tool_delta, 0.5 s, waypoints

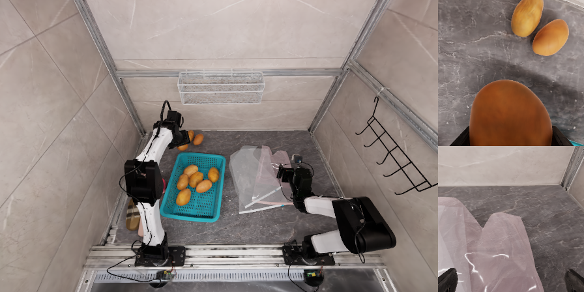R 357 757 504, 13 32 94, 99 -5 -12, 92. L -205 709 623, 2 89 45, 96 -15 25, 62. Camera 879, 0 76 65, 100 1 0

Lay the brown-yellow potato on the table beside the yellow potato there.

R500500500 L611477568497517492496
